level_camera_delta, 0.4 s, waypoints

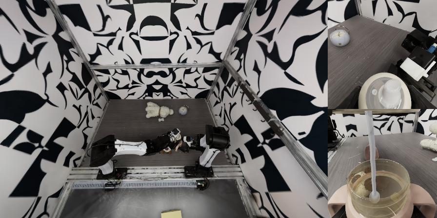R 115 840 335, -97 12 22, 23 2 97, 67. L 94 734 338, 73 41 55, 60 2 -80, 59. Camera 893, 0 77 64, 100 0 0

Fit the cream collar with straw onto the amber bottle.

R500500499502500499489 L504516496501501498489
